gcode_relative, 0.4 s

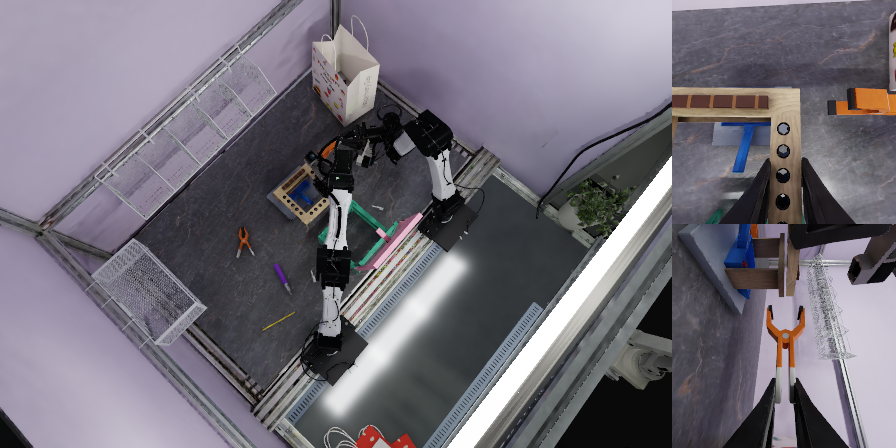R 434 -239 113, 64 77 0, 1 -1 100, 17. L 380 -77 131, 56 -2 -83, -5 -100 -1, 28. Camera -11 290 1498, 18 -20 -96, -74 -67 0

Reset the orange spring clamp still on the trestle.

T1 G91 G1 X0.0 Y0.0 Z0.0 A0.0 B0.0 C0.0 S0.0
T2 G91 G1 X0.2 Y-0.3 Z-2.4 A0.0 B0.0 C0.0 S0.0
